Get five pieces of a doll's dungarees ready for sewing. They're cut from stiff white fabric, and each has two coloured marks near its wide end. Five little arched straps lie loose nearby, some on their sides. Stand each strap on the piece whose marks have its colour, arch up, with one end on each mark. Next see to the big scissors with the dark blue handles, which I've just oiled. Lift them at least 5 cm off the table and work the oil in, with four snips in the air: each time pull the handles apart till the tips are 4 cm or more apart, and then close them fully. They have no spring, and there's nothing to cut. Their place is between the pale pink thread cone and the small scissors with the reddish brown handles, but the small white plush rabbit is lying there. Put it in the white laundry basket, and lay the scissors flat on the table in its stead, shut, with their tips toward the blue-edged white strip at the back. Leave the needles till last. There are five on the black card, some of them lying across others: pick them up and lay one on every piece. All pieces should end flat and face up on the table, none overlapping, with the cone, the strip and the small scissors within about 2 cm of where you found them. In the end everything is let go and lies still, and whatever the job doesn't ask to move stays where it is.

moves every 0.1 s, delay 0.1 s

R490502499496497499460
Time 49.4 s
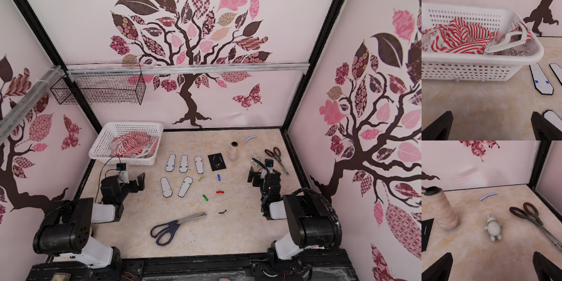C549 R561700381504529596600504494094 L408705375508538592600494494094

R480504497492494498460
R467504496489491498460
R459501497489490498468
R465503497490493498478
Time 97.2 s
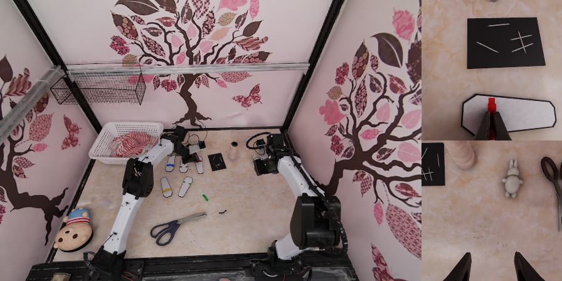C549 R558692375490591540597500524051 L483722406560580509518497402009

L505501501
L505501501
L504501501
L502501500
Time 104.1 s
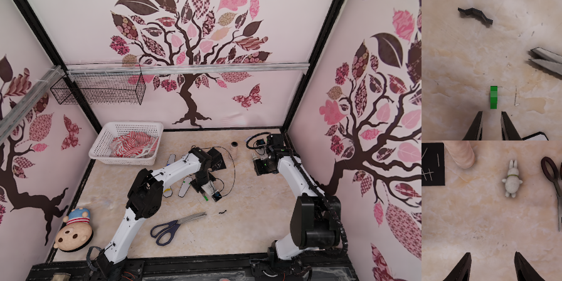C549 R558692375490591540597500524052 L494717354509598485421498439024

L501513500
L501512501
L500515500
L500515499
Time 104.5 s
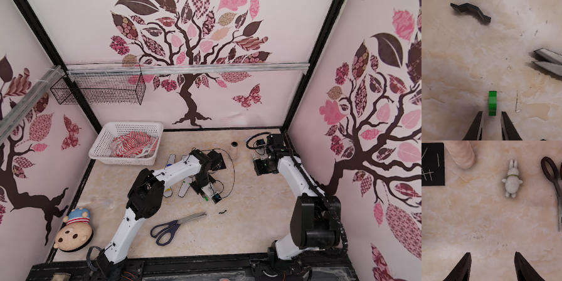C549 R558692375490591540597500524052 L494720353509598485421498439024

L501514500
L501513500
L501510500
L500509500
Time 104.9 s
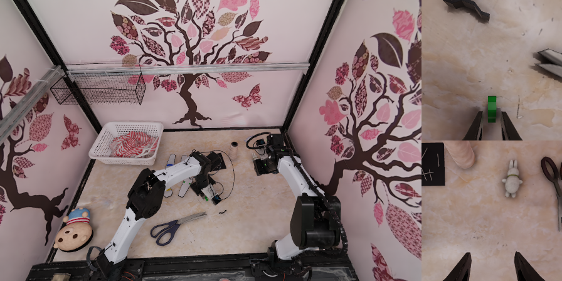C549 R558692375490591540597500524052 L494722353509598485421498439024

L500508500
L499507499
L499507499
L499507499
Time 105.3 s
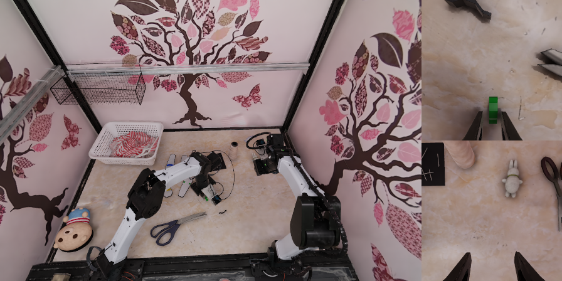C549 R558692375490591540597500524052 L494722353510598485421499439024

L500505499
L500503500
L500503500
hold
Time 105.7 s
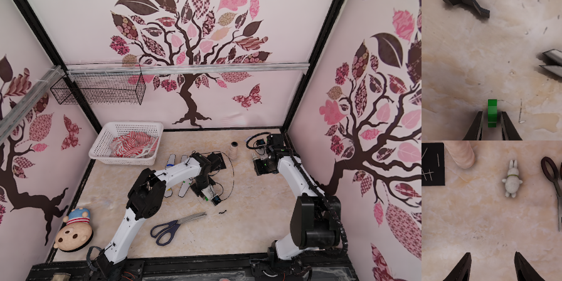C549 R558692375490591540597500524052 L494723353510598485421499439024

hold
hold
hold
L499501499500500500483
L499501499500500500483
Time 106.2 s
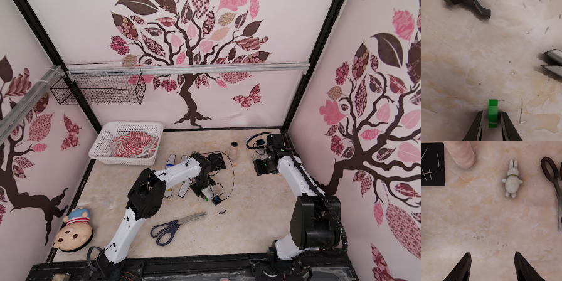C549 R558692375490591540597500524052 L494723353510598485421499439015

L500500500500500500492
L500500500
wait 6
L502487501501500499500
L505475502502500497500
L505475502502500497500
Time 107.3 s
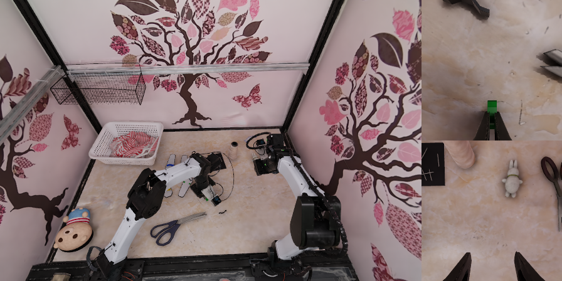C549 R558692375490591540597500524052 L494723353510598485421498439009

L505476503502500497500
L505480503502500497500
L504485502
L503487501
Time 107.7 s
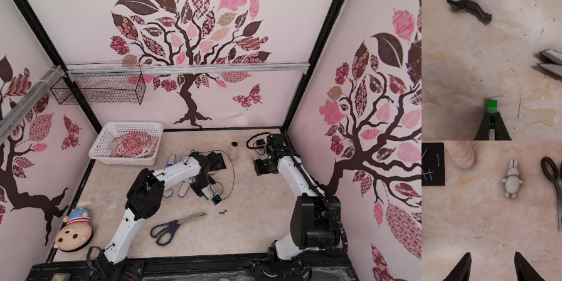C549 R558692375490591540597500524052 L494721354510598486421500439009

L503487502
L501473503501495498500
L499461504501490498500
L488460511500485499500
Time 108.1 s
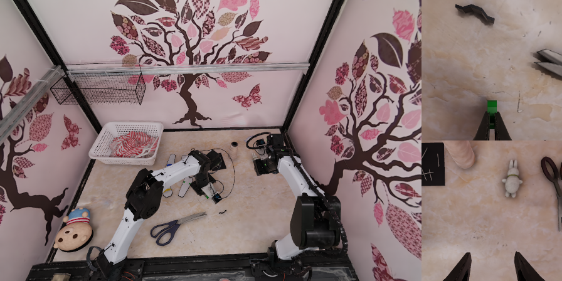C549 R558692375490591540597500524052 L495715354512599488423502437009

L477466516499482499500
L473480516498484501500
L466496520496482502500
L465504522497482502500
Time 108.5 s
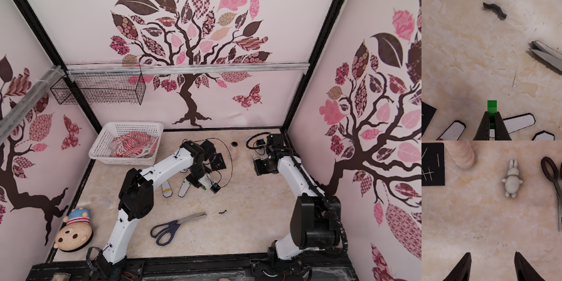C549 R558692375490591540597500524052 L489705359515598491434503425009

L470507521497485501500
L468511522498484501500
L469514521498485501500
L472516520498486501500
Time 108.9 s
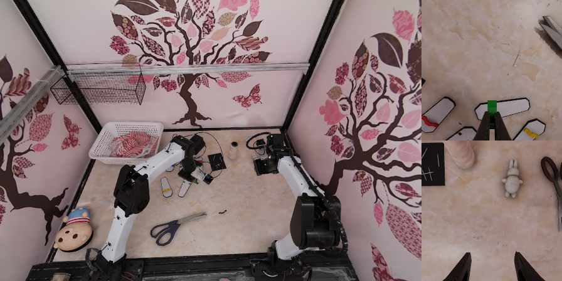C549 R558692375490591540597500524052 L479706366515598491447500415009

L480513516499489501500
L486516513499491500500
L490521509499492501500
L490524507499492501500
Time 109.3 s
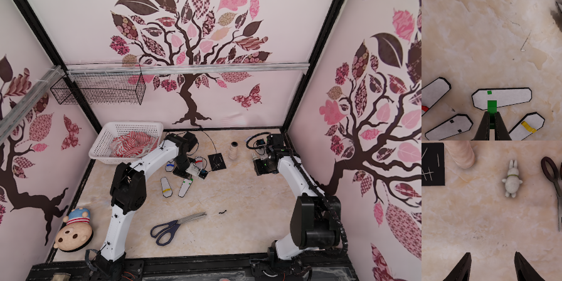C549 R558692375490591540597500524052 L474708370516598493455500410009

L490524508499492501500
L490521509499493501500
L491519510500494500500
L491520508499494501500
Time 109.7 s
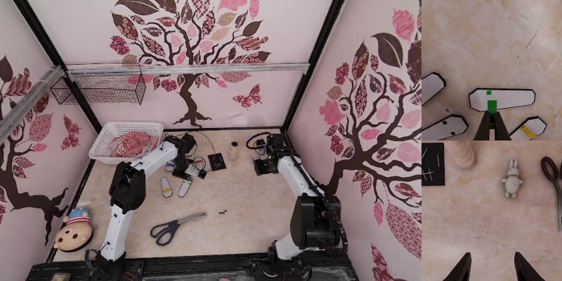C549 R558692375490591540597500524052 L473711371516598493461500408009

L491522506498494501500
L492521506499495501500
L493520504498496501500
L493519503498497501500
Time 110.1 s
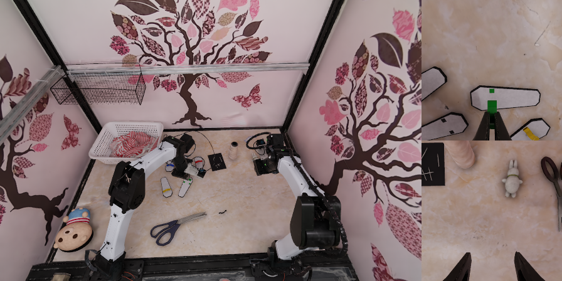C549 R558692375490591540597500524052 L472713372516598494464500407009

L495516503
L494516503
L494516502
L494516502
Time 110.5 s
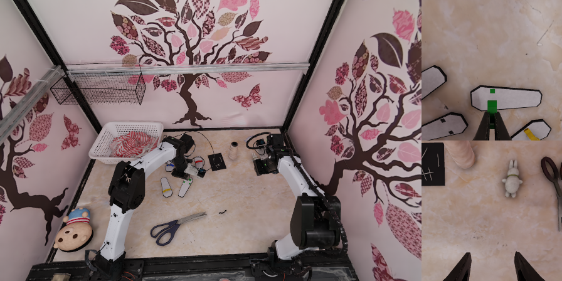C549 R558692375490591540597500524052 L471713373517598495465501406009

L495515501
L497513500
L499511499
L500507499
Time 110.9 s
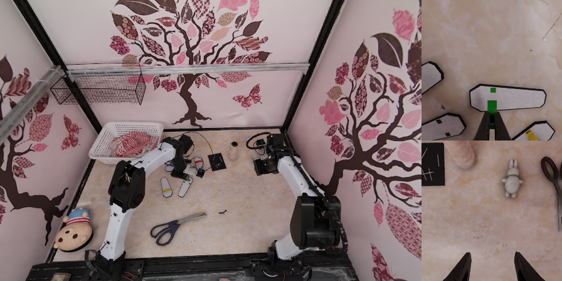C549 R558692375490591540597500524052 L470716373516598494466499406009

L500503499
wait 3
L501503499
L502507499
L502509499
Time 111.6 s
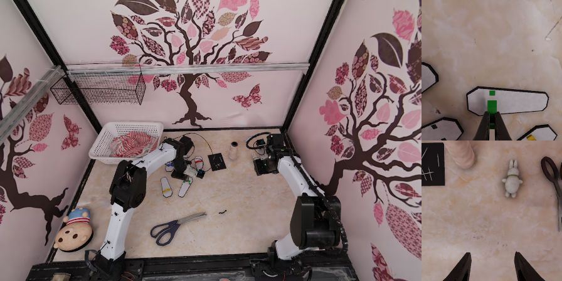C549 R558692375490591540597500524052 L470718373516598493467499406009

L502510499
L503511499
L503511499
L504511499
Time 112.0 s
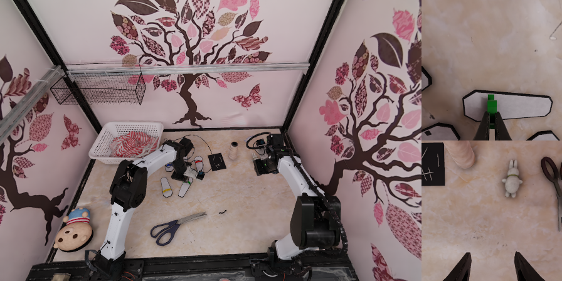C549 R558692375490591540597500524052 L470720373516598493467498406009

L504507500
L503504500
L503502500
L503501499
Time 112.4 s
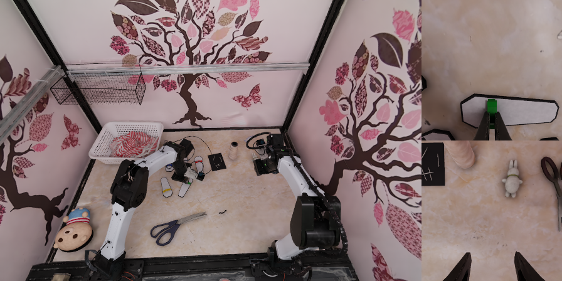C549 R558692375490591540597500524052 L470722373516598493467499406009

L503501499
L502501498
L502501499
hold
L501501499500500501540
L501501499500500501540
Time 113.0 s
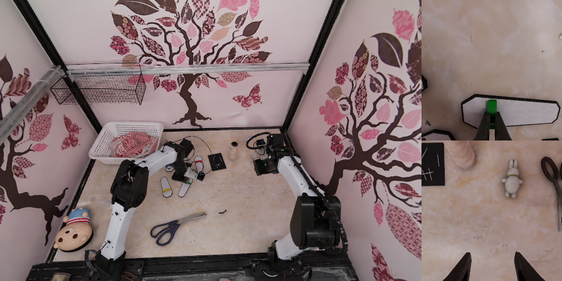C549 R558692375490591540597500524052 L470722373516598493467499405024

L501500500500500500528
L500500500500500500505
hold
hold
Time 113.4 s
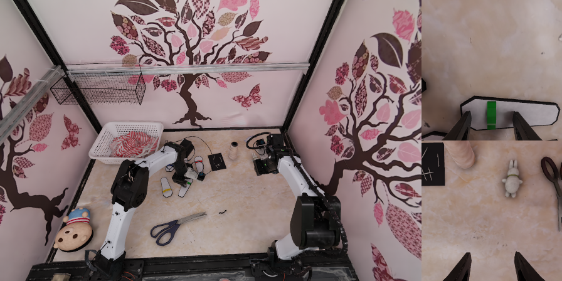C549 R558692375490591540597500524052 L470722373516598493467499406051

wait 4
L501489502502501500500
L502478504503501499500
L503464502505505501500
L504451501506509502500
L515447489509516505500
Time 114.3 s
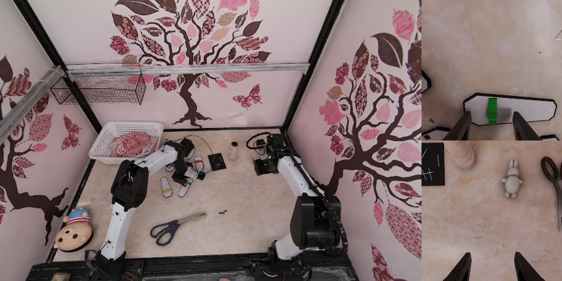C549 R558692375490591540597500524052 L471719374515599494466499406051

L524447477510522507500
L530458467510524508500
L532467467511523508500
L523475476510518506500
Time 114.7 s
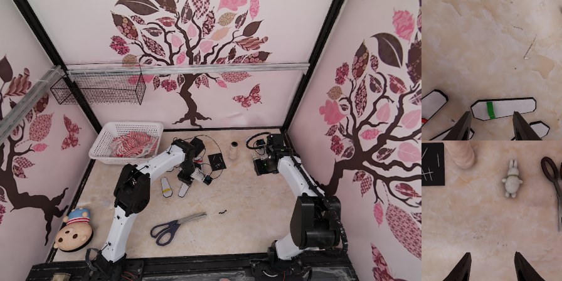C549 R558692375490591540597500524052 L482710365507600498445502416051

L520481480510517506500
L521484479510517506500
L518484481509515505500
L522485478510517505500
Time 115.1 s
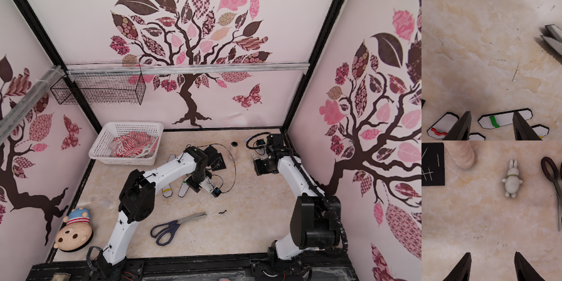C549 R558692375490591540597500524052 L490710357500600504432503427051

L525486476510518505500
L522486480509516505500
L524488480509516505500
L525490480509517506500
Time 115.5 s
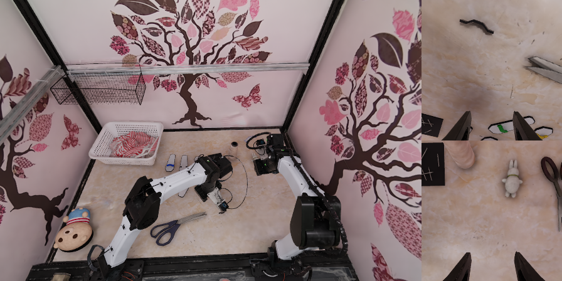C549 R558692375490591540597500524052 L499710347496599510419503441051

L523493483509516506500
L523499482508516508500
L521502481507516508500
L520502484507515508500
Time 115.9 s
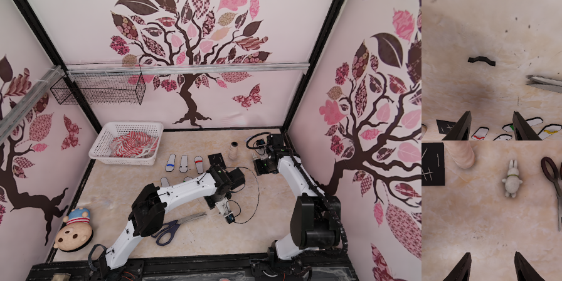C549 R558692375490591540597500524052 L508710340494598518411502455051

L512499489505511506500
L509500494504507504500
L506502496503504503500
L505503499502502502500
